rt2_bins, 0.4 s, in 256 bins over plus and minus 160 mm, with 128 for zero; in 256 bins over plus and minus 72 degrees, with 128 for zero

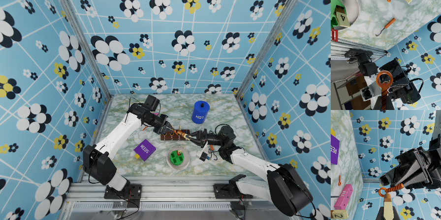R 218 -51 238, 12 99 0, 0 0 100, 8. L 249 28 258, -9 -79 -61, 78 -44 45, 6. Camera -116 65 884, 62 0 -78, 0 -100 -1

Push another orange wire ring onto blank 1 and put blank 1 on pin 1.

0 127 129 128 128 128 128 255 128 128 128 128 128 128 255
